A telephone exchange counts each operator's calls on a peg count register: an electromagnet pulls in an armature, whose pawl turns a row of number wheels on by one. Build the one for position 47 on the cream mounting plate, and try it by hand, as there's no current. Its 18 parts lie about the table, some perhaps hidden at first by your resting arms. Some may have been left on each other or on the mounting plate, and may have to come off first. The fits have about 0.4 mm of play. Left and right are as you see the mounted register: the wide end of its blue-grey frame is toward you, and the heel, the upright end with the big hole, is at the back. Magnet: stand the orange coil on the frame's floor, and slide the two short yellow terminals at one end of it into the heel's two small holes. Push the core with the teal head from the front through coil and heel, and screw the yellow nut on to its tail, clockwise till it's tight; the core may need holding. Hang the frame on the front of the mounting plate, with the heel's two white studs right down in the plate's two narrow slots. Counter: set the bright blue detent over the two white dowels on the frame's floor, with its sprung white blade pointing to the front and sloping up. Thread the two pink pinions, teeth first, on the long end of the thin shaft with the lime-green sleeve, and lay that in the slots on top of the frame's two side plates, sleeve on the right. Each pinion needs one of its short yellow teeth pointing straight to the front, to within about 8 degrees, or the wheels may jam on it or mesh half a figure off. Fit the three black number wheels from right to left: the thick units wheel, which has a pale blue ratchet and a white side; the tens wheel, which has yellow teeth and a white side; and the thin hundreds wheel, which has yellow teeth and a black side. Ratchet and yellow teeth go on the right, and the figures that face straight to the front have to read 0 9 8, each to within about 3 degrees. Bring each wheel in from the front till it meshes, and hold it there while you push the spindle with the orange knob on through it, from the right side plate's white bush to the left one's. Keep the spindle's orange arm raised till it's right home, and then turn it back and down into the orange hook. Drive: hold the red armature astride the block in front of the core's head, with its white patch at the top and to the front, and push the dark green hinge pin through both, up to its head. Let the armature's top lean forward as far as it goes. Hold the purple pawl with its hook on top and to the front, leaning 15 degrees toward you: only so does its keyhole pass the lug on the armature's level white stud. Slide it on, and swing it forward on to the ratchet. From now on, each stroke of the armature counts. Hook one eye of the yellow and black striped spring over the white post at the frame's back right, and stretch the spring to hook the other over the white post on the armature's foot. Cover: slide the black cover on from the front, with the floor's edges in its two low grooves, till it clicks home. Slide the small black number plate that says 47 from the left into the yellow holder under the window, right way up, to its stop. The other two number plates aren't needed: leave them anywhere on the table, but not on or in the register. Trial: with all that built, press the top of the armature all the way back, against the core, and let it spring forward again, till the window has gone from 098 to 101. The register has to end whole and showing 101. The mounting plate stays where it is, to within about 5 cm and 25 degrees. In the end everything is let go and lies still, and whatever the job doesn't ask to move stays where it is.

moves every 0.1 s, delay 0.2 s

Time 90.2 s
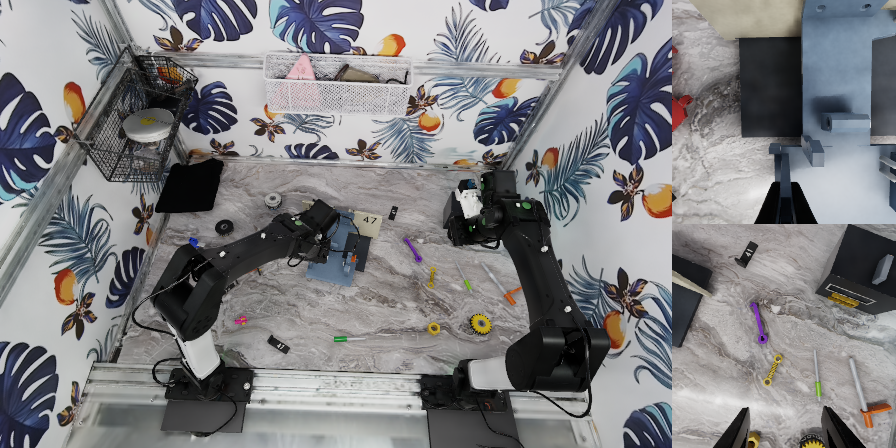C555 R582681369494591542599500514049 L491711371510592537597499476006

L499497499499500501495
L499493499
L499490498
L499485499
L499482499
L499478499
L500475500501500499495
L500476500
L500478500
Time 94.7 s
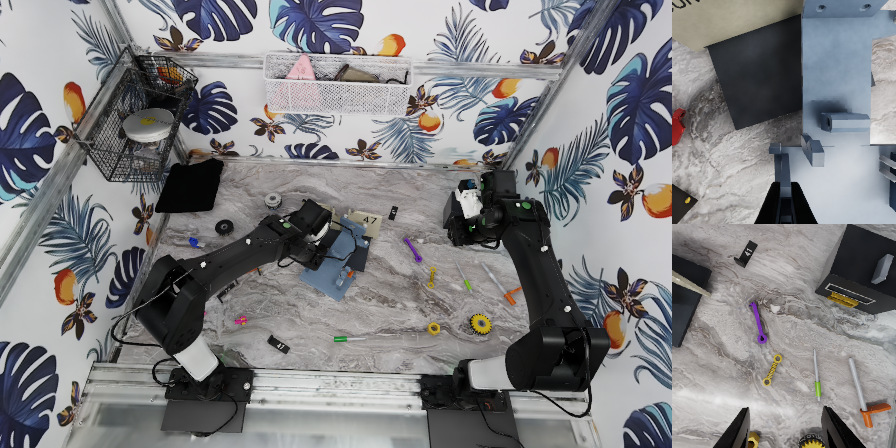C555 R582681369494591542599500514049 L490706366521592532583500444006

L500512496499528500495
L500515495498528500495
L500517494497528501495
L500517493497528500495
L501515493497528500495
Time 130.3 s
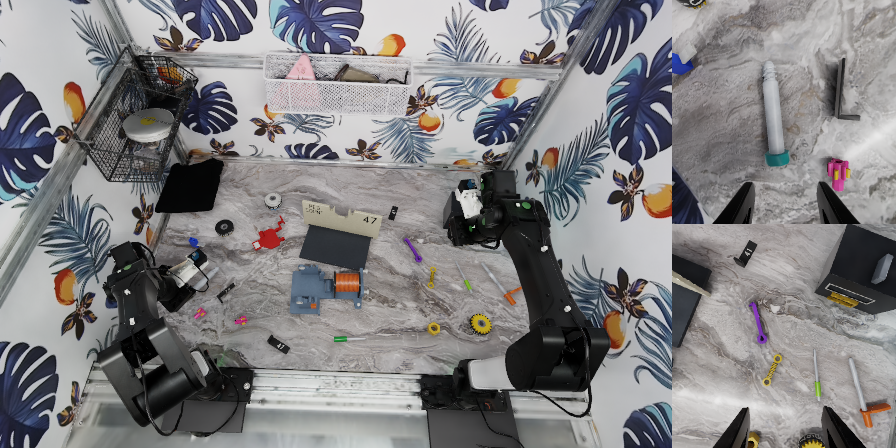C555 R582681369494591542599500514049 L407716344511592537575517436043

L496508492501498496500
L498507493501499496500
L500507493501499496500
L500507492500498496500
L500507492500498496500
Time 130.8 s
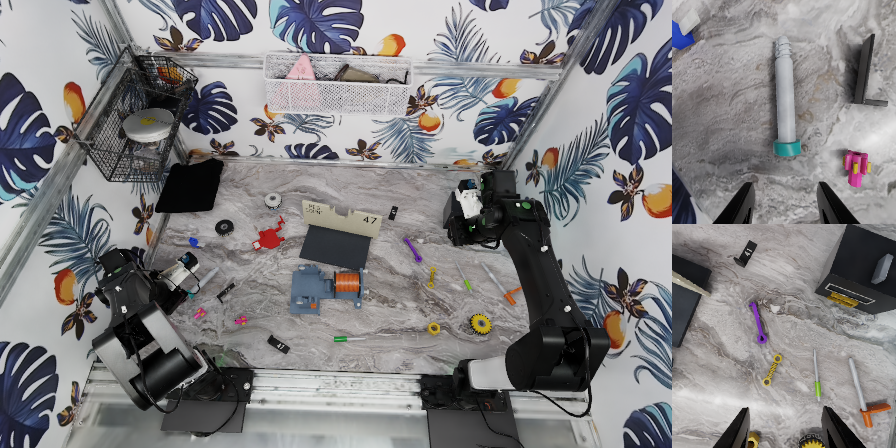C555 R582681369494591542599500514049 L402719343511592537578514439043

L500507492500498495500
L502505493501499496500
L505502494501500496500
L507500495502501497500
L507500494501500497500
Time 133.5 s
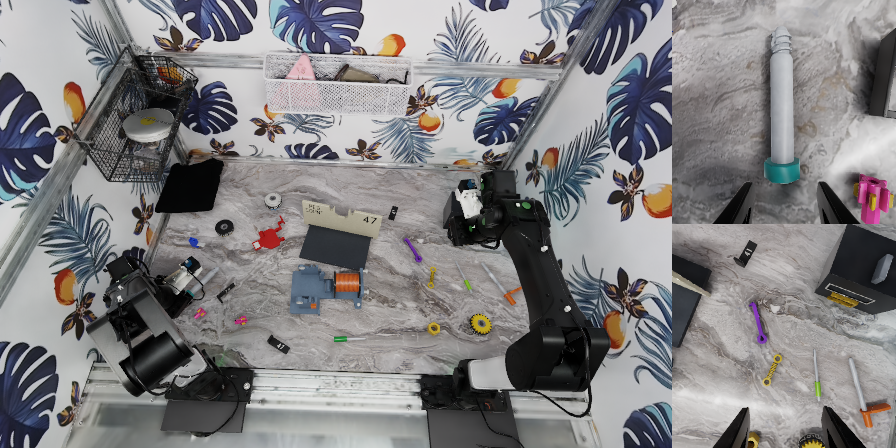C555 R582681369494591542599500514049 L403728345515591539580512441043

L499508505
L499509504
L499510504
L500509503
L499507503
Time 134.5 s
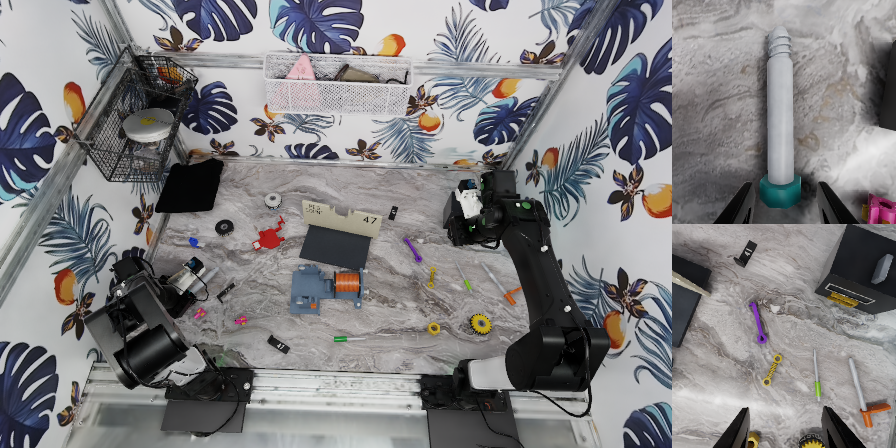C555 R582681369494591542599500514049 L404731347515591539580512442043

L498502500
hold
hold
hold
L501501500499501499470
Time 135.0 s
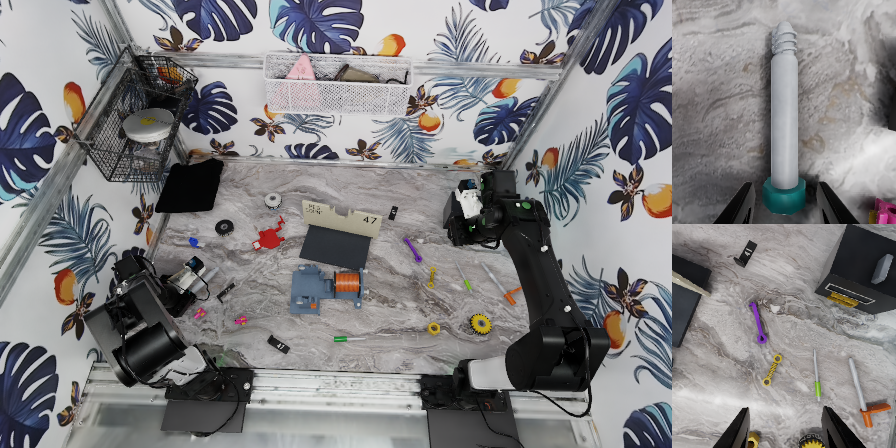C555 R582681369494591542599500514049 L403731347513591538581512442043

L501500500499501499470
L501500500500501500484
L500499500500501500487
L500499500500501500487
L500500499499501500487
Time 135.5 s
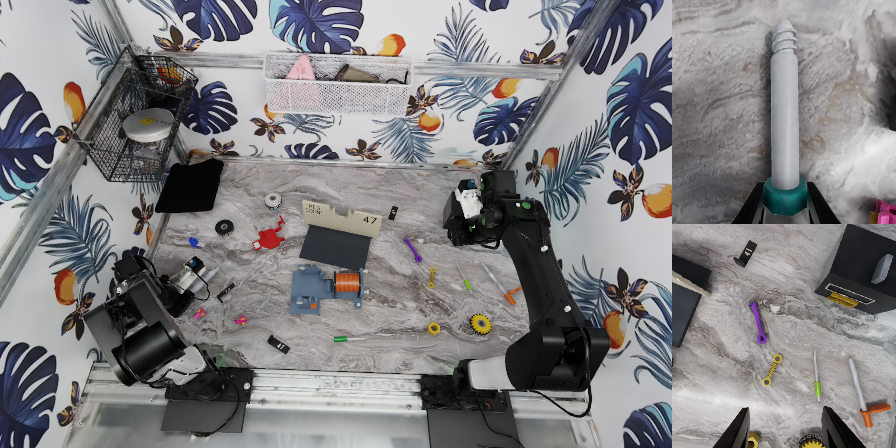C555 R582681369494591542599500514049 L404731347514591538581512442026

L500499500
hold
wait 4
L503491497499500498490
L507481493497500497490
L520475497498506497490
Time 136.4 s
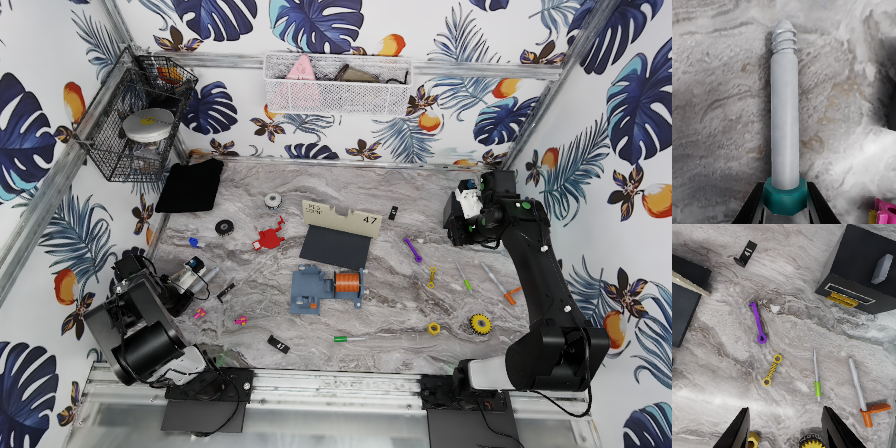C555 R582681369494591542599500514049 L404731347514592537580511441026

L531471503500511498490
L527480504500510498490
L530486503500510497490
L533488504500511497490
L529488506501510498490
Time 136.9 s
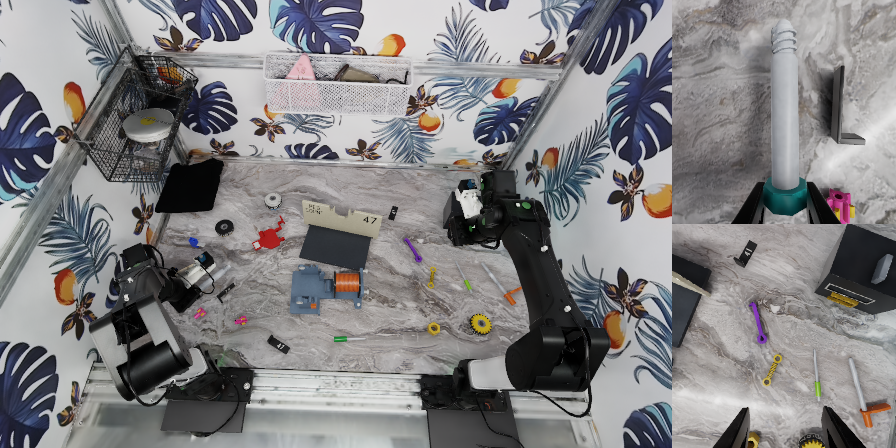C555 R582681369494591542599500514049 L413724346520593531573507432026

L531486508502511498490
L533486509502511497490
L528488509502508497490
L531488509502509497490
L534487510502510496490
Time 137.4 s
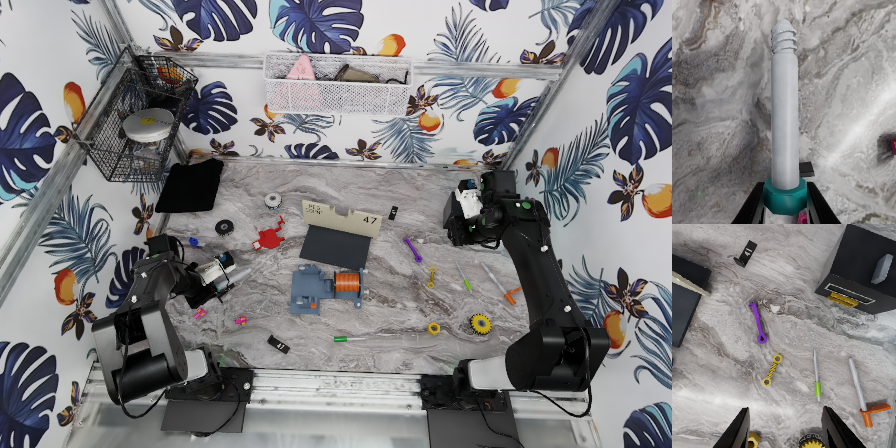C555 R582681369494591542599500514049 L427722348528593523556504417026

L530488510503509497490
L533489509502510496490
L536491509501511495490
L532492509501509495490
L535493509501510494490
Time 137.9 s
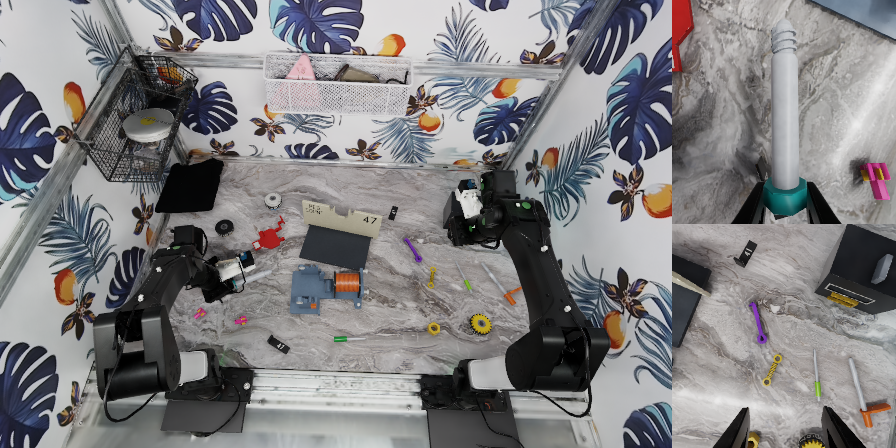C555 R582681369494591542599500514049 L439719349532593518540504409026

L538493509500511494490
L534493509500509494490
L538493509500511493490
L540494508500512493490
L534494508500510493490
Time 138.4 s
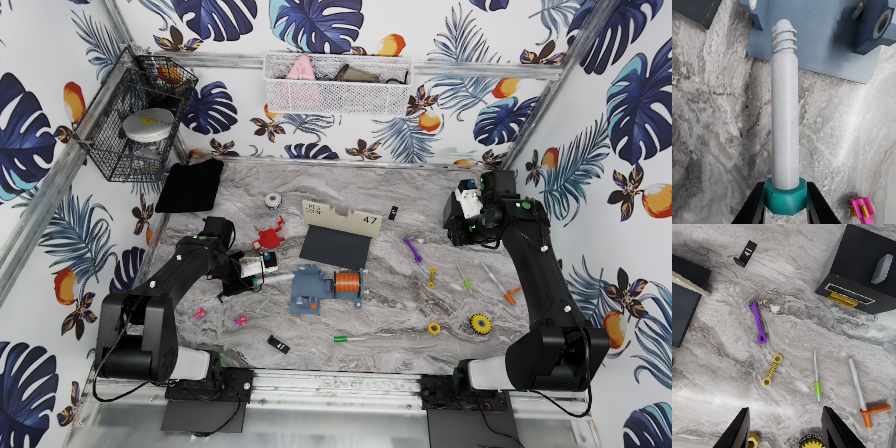C555 R582681369494591542599500514049 L452719351536593510523501403026

L537494508500510493490
L536494509501510493490
L536494510501510493490
L533498508501508493490
L526501508501504494490
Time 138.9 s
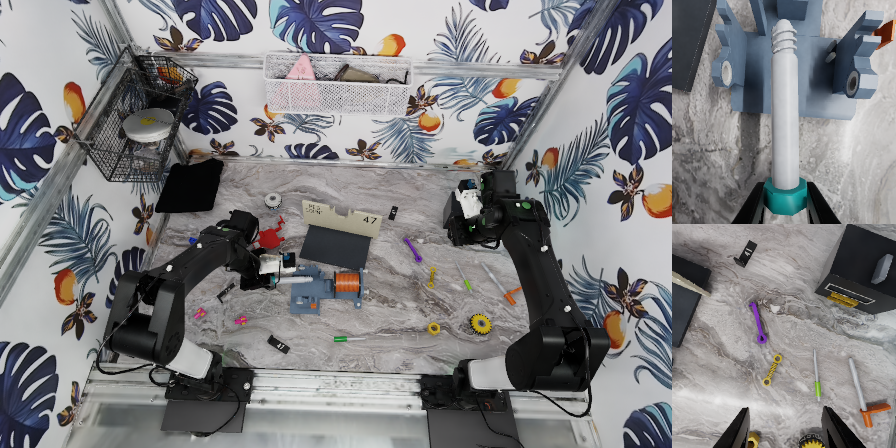C555 R582681369494591542599500514049 L465719352539592501505499400026

L522503507501503494490
L519502508502501494490
L516501508502500494490
L514501507502499494490
L512502506501498494490
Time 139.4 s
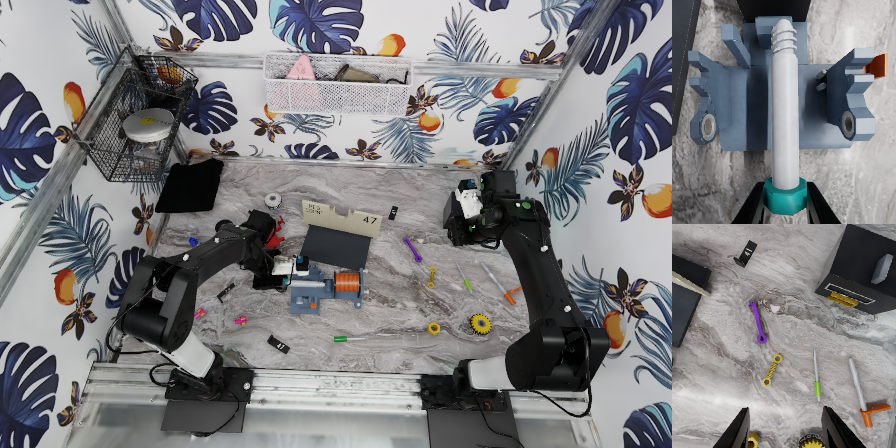C555 R582681369494591542599500514049 L471722353539592497498498400026

L511504504500498495490
L510505502500498495490
L509503500499499495490
L507502499499499495490
L506501498499498496490
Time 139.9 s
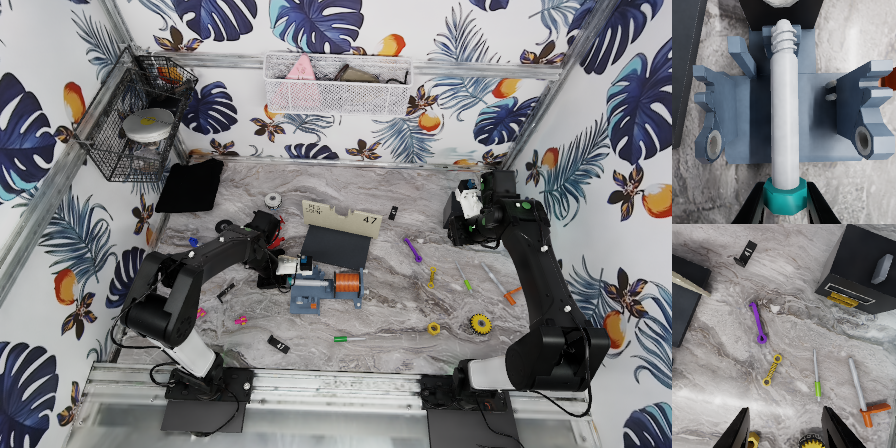C555 R582681369494591542599500514049 L473723354540592498498499400026

L506500498499498496490
L506500498499498496490
L505500498499498496490
L504500498499499496490
L504499499499499497490
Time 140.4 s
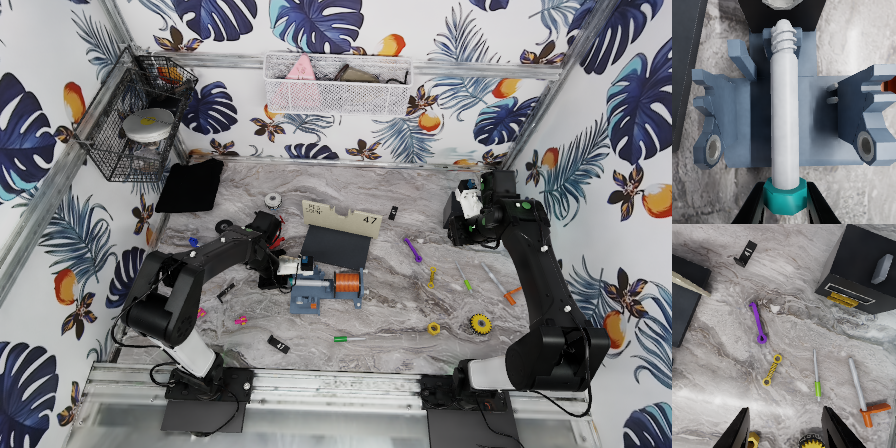C555 R582681369494591542599500514049 L474724354541591498499498400027

L502498500
hold
hold
hold
hold
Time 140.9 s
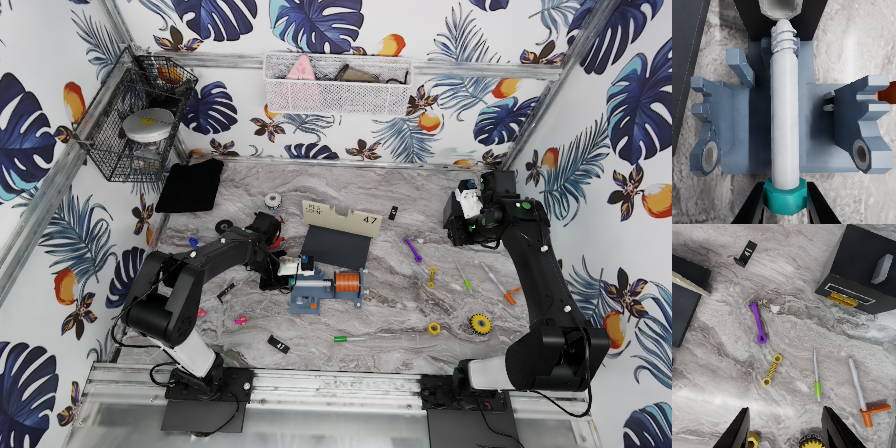C555 R582681369494591542599500514049 L475724353543590497500497400027

L500498502501500499490
L501497503502501498490
L501497502
L500497502
L499498502
L499498502
L499498502
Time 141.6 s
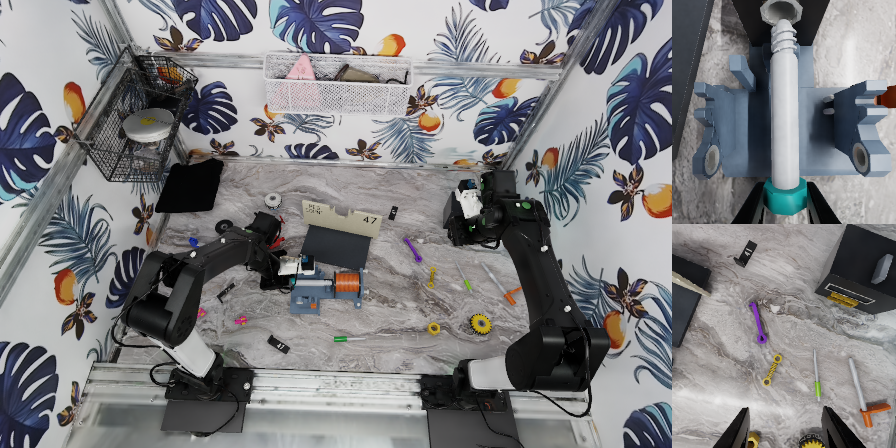C555 R582681369494591542599500514049 L475723353545589497499497400027

L499498502
L499498501
L499498501
L499499501
hold
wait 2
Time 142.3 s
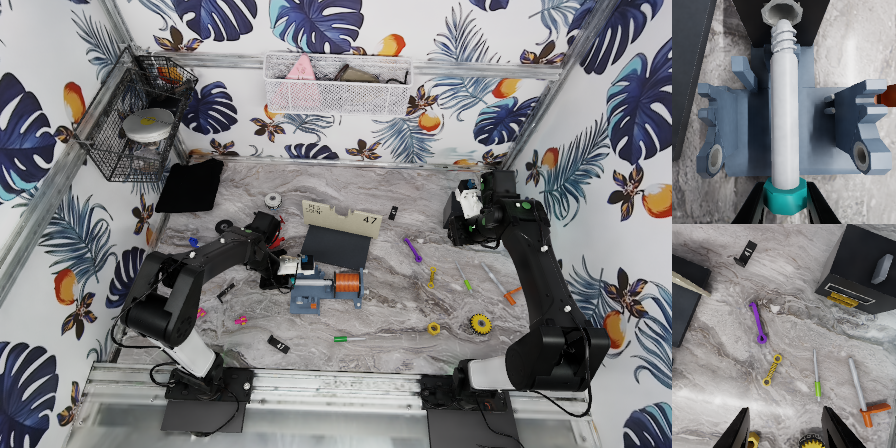C555 R582681369494591542599500514049 L475723354545589498499499400027

hold
L500499501
L500498502
L500499502
L500498502
L500499502
L500499502
L500499502
L500499501
L501499501
L501499501
L501498502
L501498502
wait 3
L500502499
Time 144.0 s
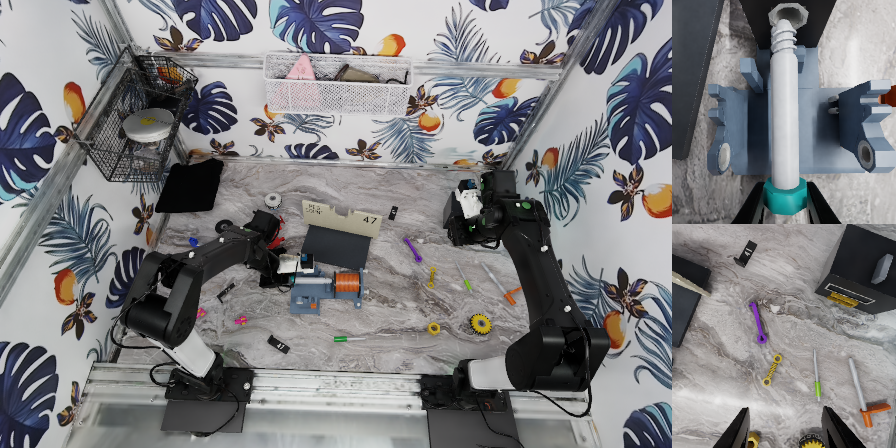C555 R582681369494591542599500514049 L475722355545589499499500400027

L500503498
L500504498
L500504498
L500504498
L500504497
L500504497
L500504497
L500504497
L500503497
L500503498
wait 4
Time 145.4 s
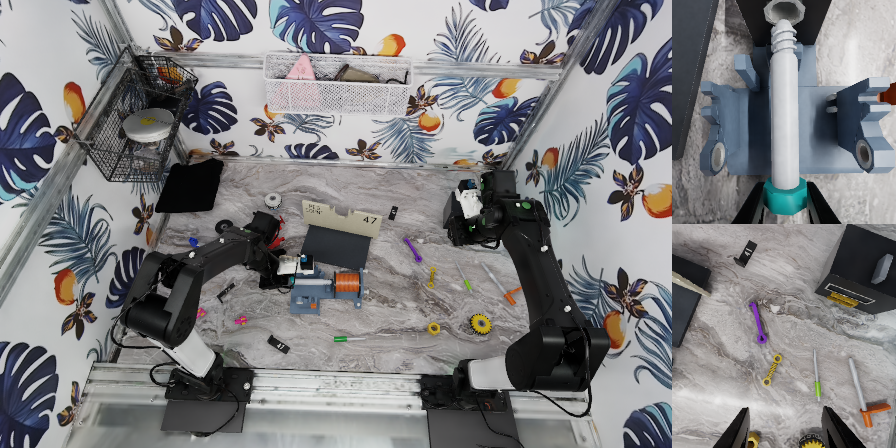C555 R582681369494591542599500514049 L475723354545589499499499400027

hold
R500502497499496498500 L502500500500499501490
R500505494498492495500 L504499501
R499508491498489493500 L505499501
R500510488497487492500 L506499502500498501490
R497513483495484490500 L508499503
R495512481495481489500 L510498504
R494513478495479488500 L512497505
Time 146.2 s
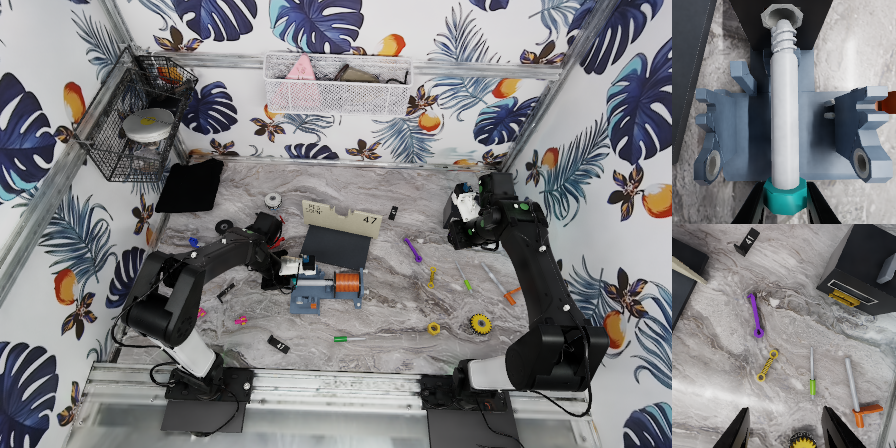C555 R582684367496592538597495524049 L477724353545589498500498400027

R495514477494478488500 L512496507503499501490
R496514477494478487500 L513495507503499501490
R496514477494478487500 L514495509504499501490
R496514477494478487500 L517495509504499501490
R497514477494478487500 L520495510504499501490
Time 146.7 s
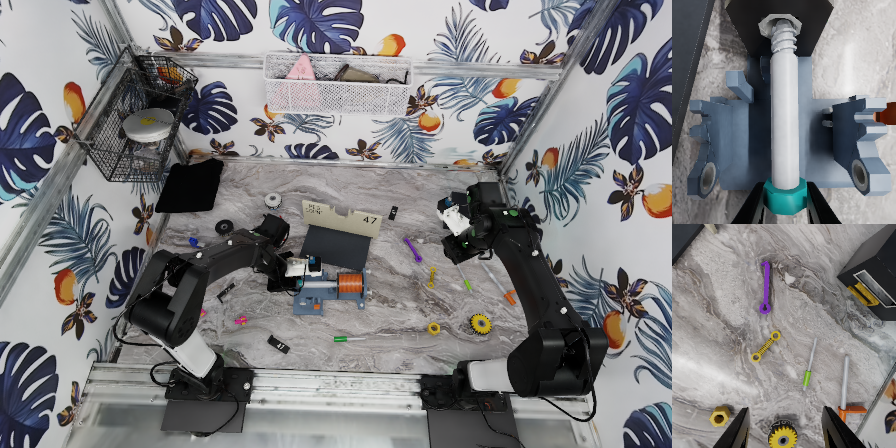C555 R579690360500595531587485547049 L481724352545589497500496400027

R497514477494478487500 L522495511503499501490
R497514477494478487500 L523495511503499501490
R498514477493479487500 L523495511504498501490
R498514477493479487500 L523494510504499501490
R498515477493479487500 L520494510504499501490
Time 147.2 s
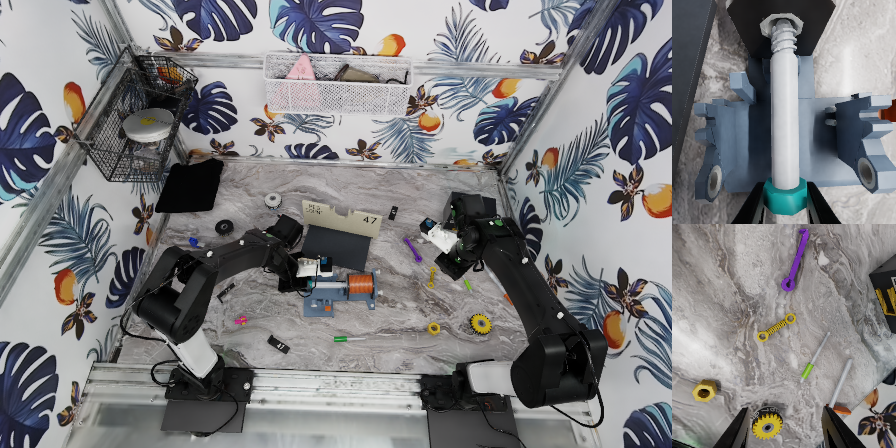C555 R577696353507597524569478569049 L489724352545589496500496400027

R498515476493479487500 L519494511504499501490
R499514477494479488500 L517495511504498501490
R499513478494479488500 L517495511505499500490
R499513479494479487500 L517495511505499500490
R499513479494479487500 L517494511505499500490
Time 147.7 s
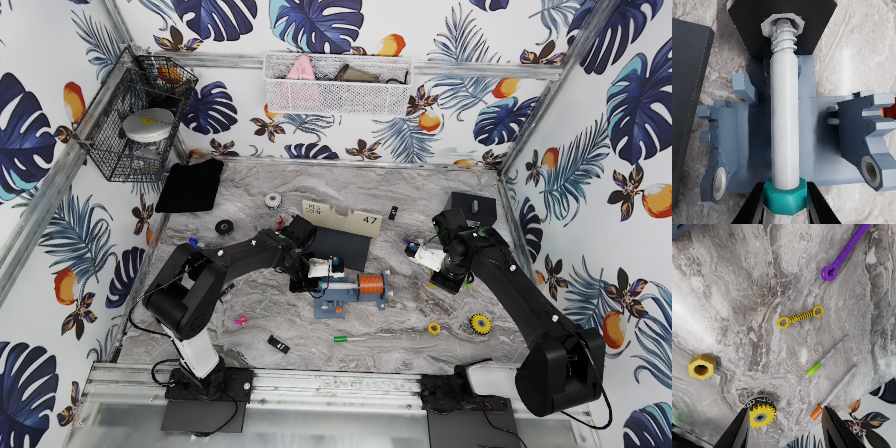C555 R575702346515597519546476586049 L495724352545589496499496400026

R499514479494479487500 L518494511505499501490
R500514479494479487500 L519494511505499500490
R500513480494479487500 L514494511505499500490
R500513480494480487500 L509495511505499500490
R500513480494480488500 L506494511505499500490
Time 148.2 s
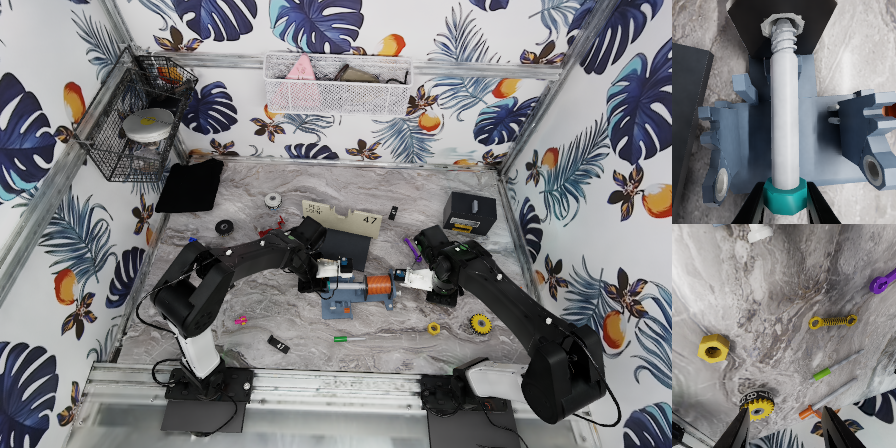C555 R572708339524596517519479596049 L500724352545589496499496400026

R500514479494480488500 L506494511505499500490
R500514479494480487500 L506494511505499500490
R500513479494480487500 L506494511505499500490
R501512481494481488500 L505495510504499500490
R503512483494483488500 L503496508503499500490
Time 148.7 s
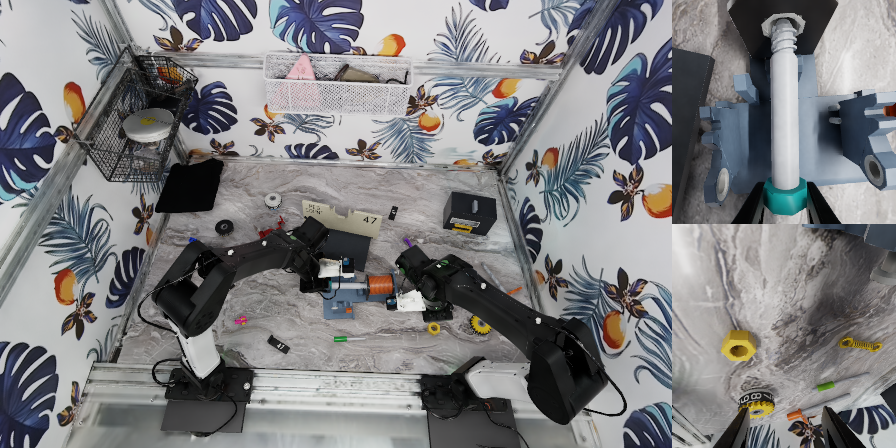C555 R569714332532593518491484598049 L501724352544590497499497400027

R504511485494486489500 L501497506
R505509486494488490500 L500499503
R505508487495490491500
R506507487495491491500
R506507487495491491500
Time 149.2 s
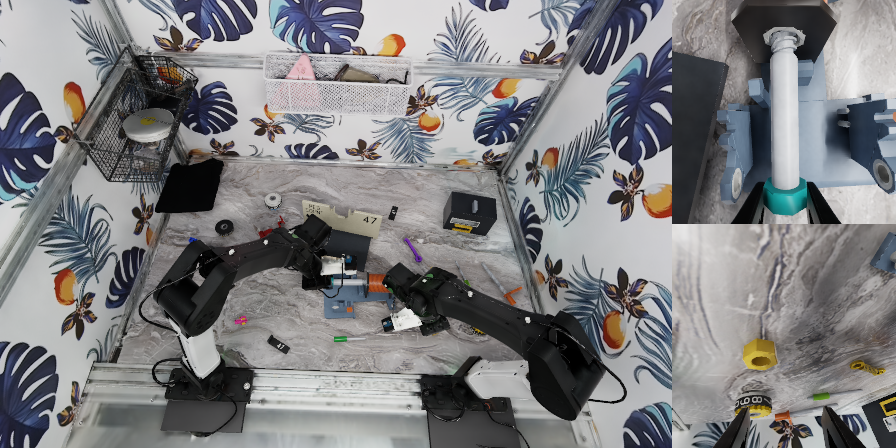C555 R568717327536591519474490596049 L502723354544590500500500400027

R506507487495491491500
R507506489495493492500
R508504491496495493500
R508502493496497494500
R508501494497497495500
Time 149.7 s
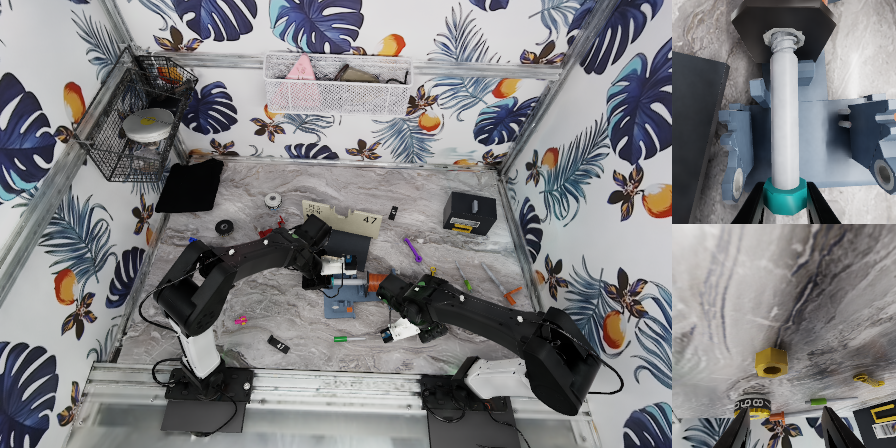C555 R567719325539590520466494594049 L502723354544590500500500400027

R508501494497497495500
R508501494497497495500
R507501494497498496500
R506500495497498496500
R504500496498499497500
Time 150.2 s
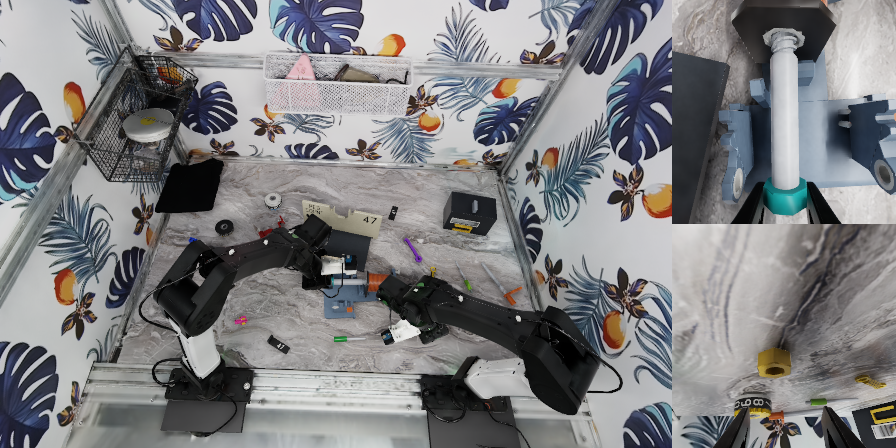C555 R568720324540589520464495593049 L502723354544590500500500400027

R503500497
R502500498
hold
hold
hold
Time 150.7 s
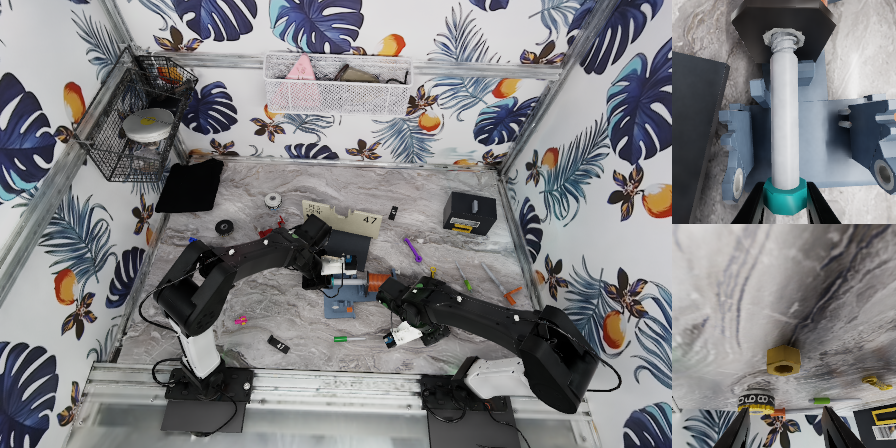C555 R569720323543589518463498593049 L502723354544590500500500400027

hold
L503499500
L506500501
L505500501
L504501499
L502501498
L501502498
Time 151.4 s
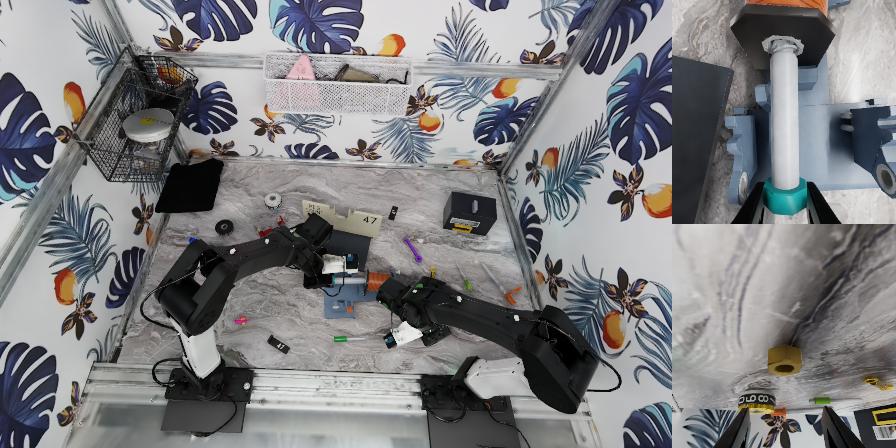C555 R569720323543589518463499593049 L503722355544590500500500400027

L501501498
L501501498
L501501499
L501501499
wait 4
R496501503498500505475
R493502505497500509475
R489503507496499513486
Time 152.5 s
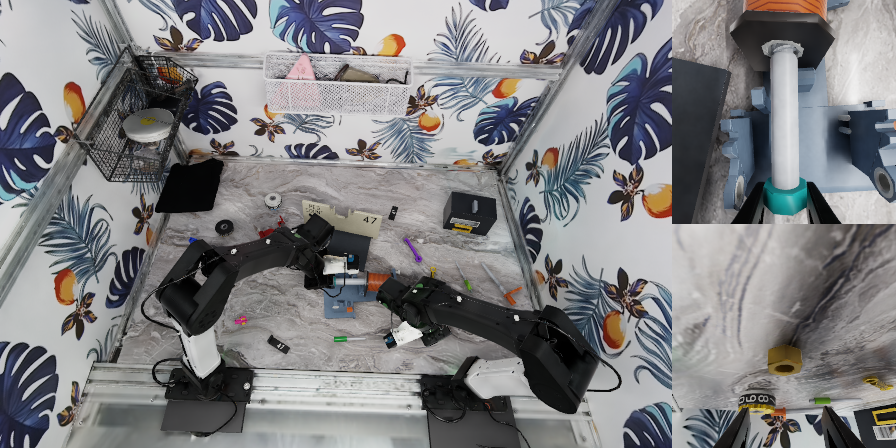C555 R569720323543589518463499593037 L503723354544590500500499400027

R486503508495498516500
R483503510494498520500
R482503512494499523500
R480502515494499525500
R478500516495498527500
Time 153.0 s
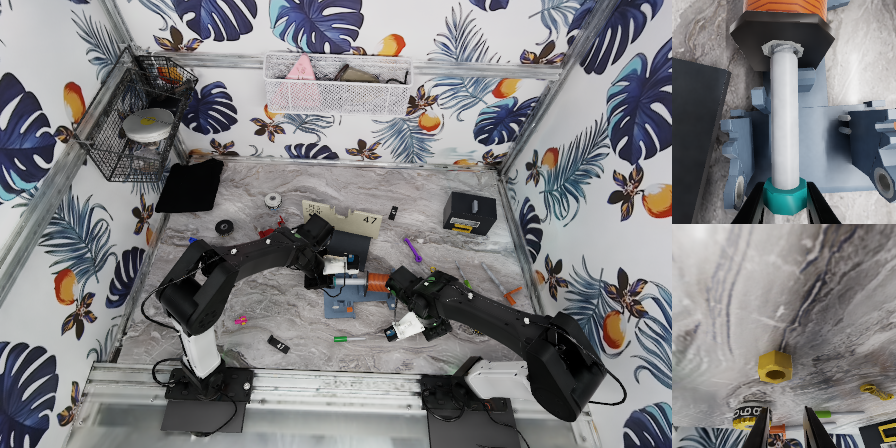C555 R568721326529595512467497594024 L503723354544590500500499400027

R477499518496498527500
R475496520497498528500
R475495521498498528500
R475494523498499529500
R476495522497499528500
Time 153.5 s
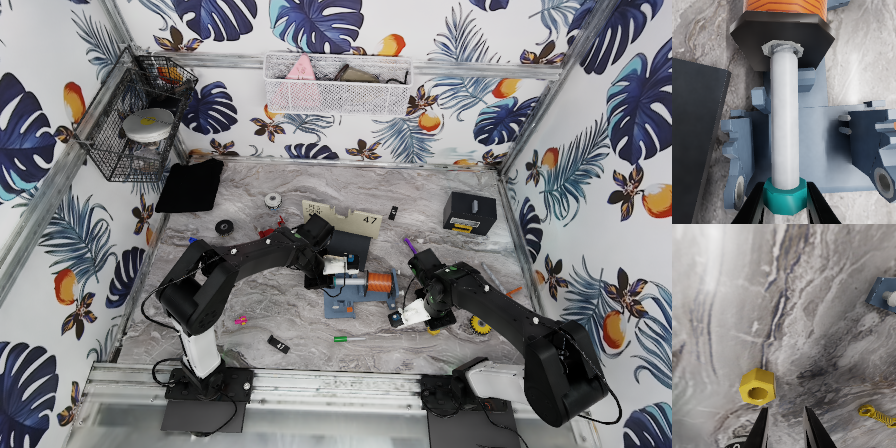C555 R566722330503600505474496596024 L503723354544590500500499400027

R476494523497499528500
R476493523498499529500
R477492523499499529500
R478492523499499529500
R478492523500500529500
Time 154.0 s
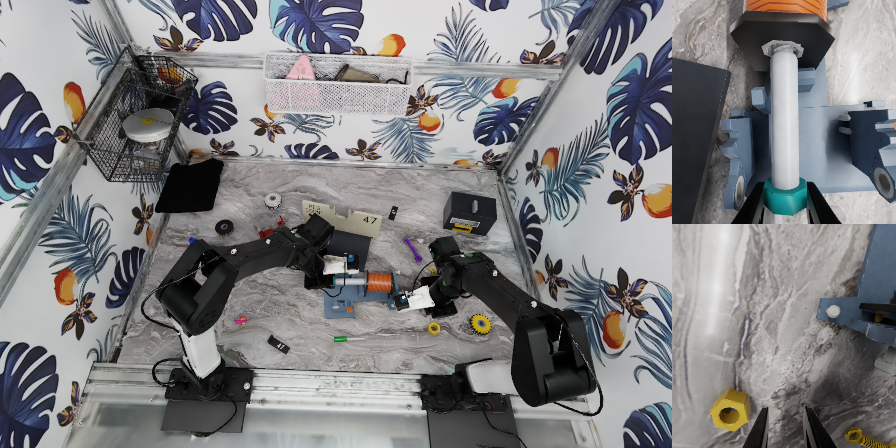C555 R563723336475597499481496598024 L503723354544590500500499400027

R479491525500500529500
R479490524500501529500
R480490525500501529500
R481489524500502528500
R483489524500502528500
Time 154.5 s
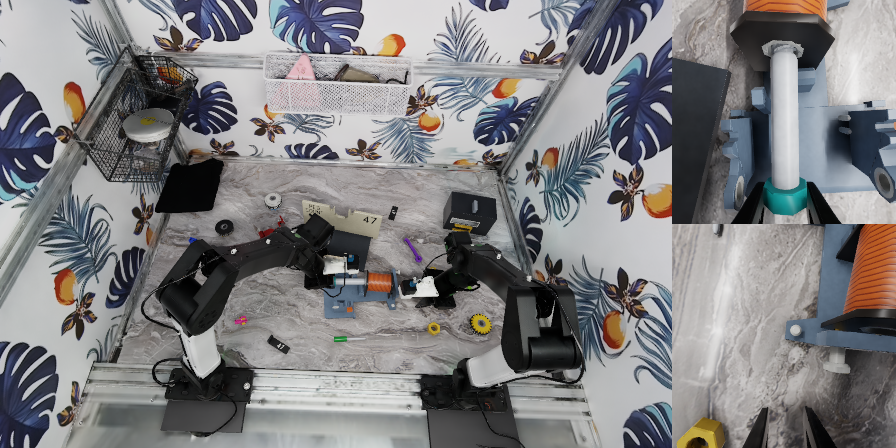C555 R559723341450586495486498599024 L503723354544590500500499400027

R484489523499503528500
R485489523499503528500
R485489522499503528500
R486490521499504527500
R487491519499504524500
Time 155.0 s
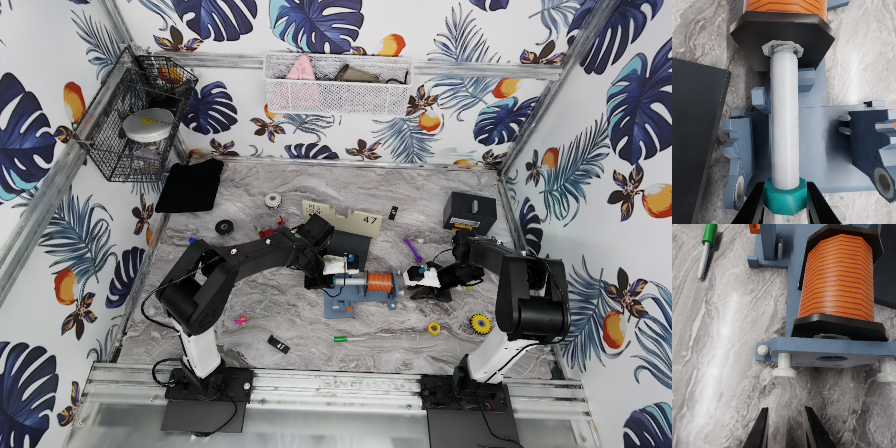C555 R556724348428570494491500600024 L503723354544590500500499400027

R488492517499504521500
R491491514500503516500
R491492510501502512500
R492494507501502509500
R491497506500502508500
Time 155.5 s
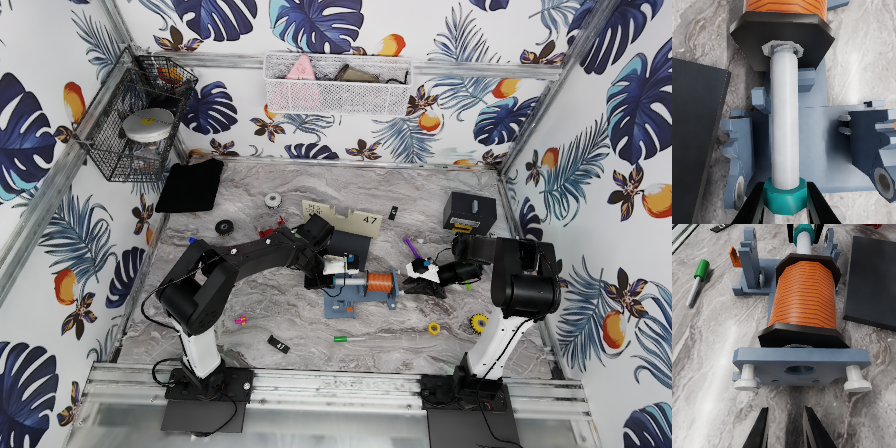C555 R554724351418556494494501600024 L503723354544590500500499400027

R491500505500502507500
R491500504499502507500
R492499503499501506500
R493498503499501506500
R494498503499502506500
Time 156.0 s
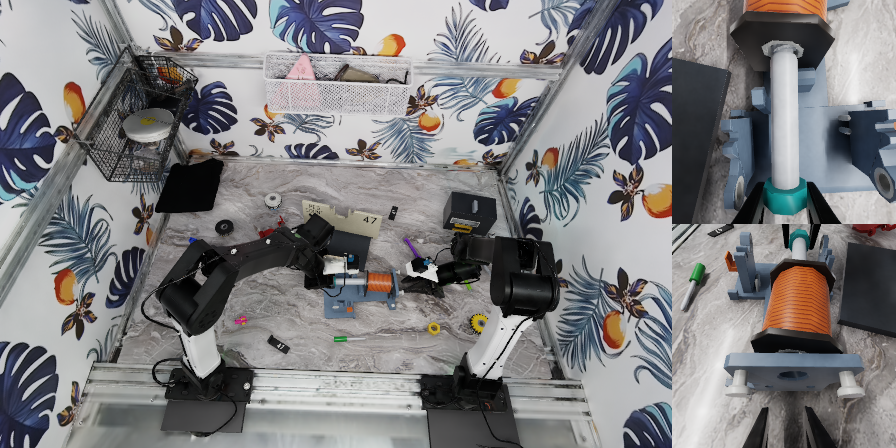C555 R553724352417555495494500600024 L503723354544590500500499400027

R494498503499502506500
R494497502498502506500
R495498501498501505500
R496498501499501504500
R498498501
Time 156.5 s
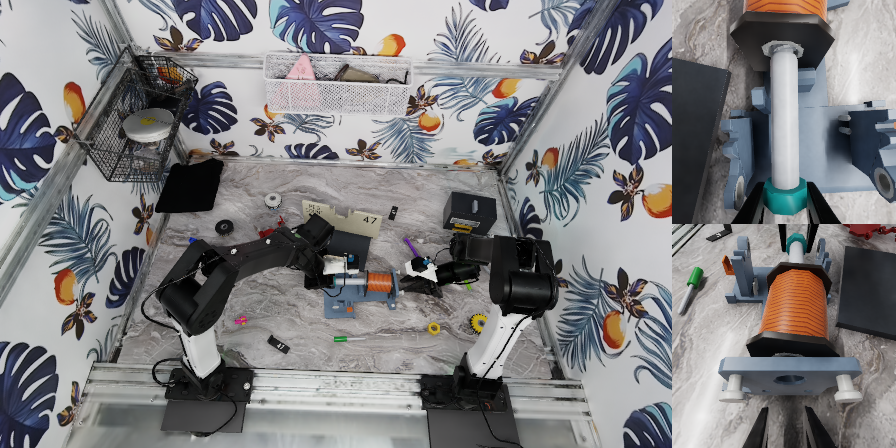C555 R552724352415552495495501600024 L503723354544590500500499400027

R499498501
hold
hold
hold
R498500500 L500500499501499500490
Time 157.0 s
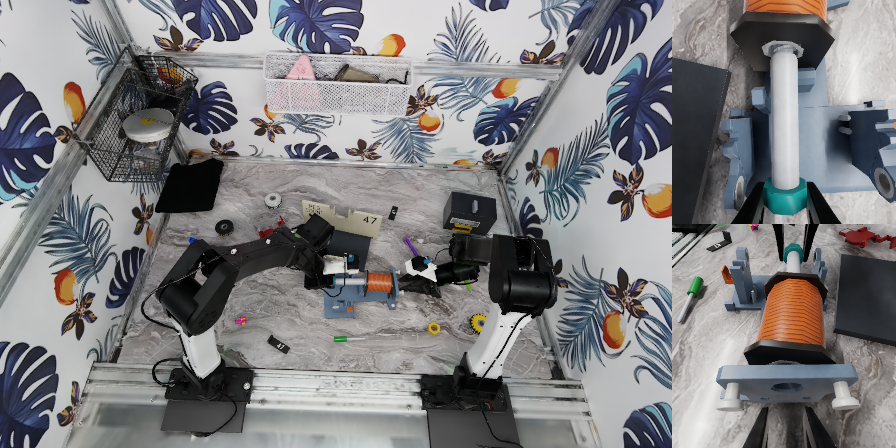C555 R551724353413550496496501600024 L503723354544590500500499400027

R496500501 L501501497501498500490
R493499500499499499500 L502501495
R492498500 L501501493500497500490
R495498500 L499501492499496500490
R498498501 L498501492499496500490
R500498502 L497500491499496500490
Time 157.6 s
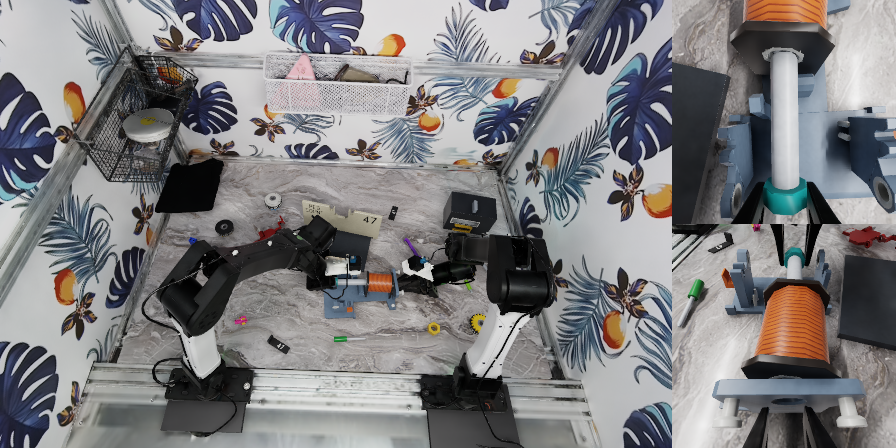C555 R549724353414550494494503600024 L505723354544590501501500400027

R500498501 L497500490499497500490
R500498501 L496500491
R500498501 L495500493
R500498500 L494500494
R501498500 L495499494
